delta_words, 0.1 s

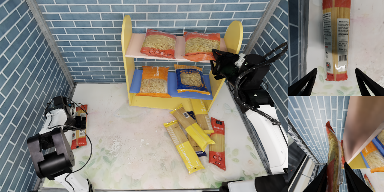R 283 412 559, -32 2 95, 2 100 -1, 34. L -380 806 448, -6 97 24, 98 1 19, 91. Camera 882, 0 77 64, 100 1 0

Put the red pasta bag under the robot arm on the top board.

R right 1 down 9 away 20 tipaway 3 ccw 1 close 34 L open 1
